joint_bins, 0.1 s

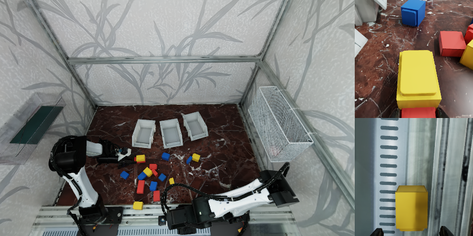R joints 100 66 36 -41 2 6, -35 -76 66, -2 31 -95, 100 6 -1, 50. L joints 8 113 45 -24 66 94, 281 187 19, 9 -91 -40, -100 -10 0, 31. Camera -109 -68 886, 63 0 -78, -2 -100 -1

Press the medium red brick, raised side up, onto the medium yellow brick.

129 129 128 128 128 129 138 128 128 128 128 128 128 0
